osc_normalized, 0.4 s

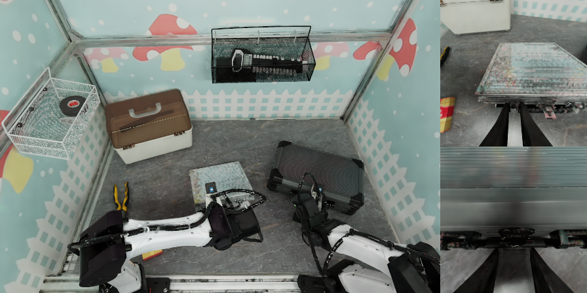R 260 -279 33, 68 -27 -68, -36 -93 1, 44. L 212 71 132, 73 17 -66, 22 -98 -1, 15. Camera -126 41 883, 62 0 -78, 0 -100 -1

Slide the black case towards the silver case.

[-0.116, 0.123, 0.120, 0.007, -0.003, 0.024, 0.01, -0.073, -0.019, -0.253, 0.016, -0.046, 0.003, 0.80]
